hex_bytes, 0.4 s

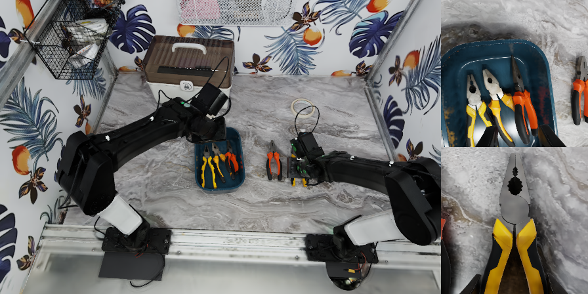R 260 817 435, 2 88 47, 100 0 -4, 52. L -21 682 484, 26 88 40, 96 -26 -5, 33. Camera 834, -1 84 54, 100 1 0

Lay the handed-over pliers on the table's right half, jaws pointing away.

7E37F38038037E97EAE1F7FF7FE7F87EF8097FEA8F
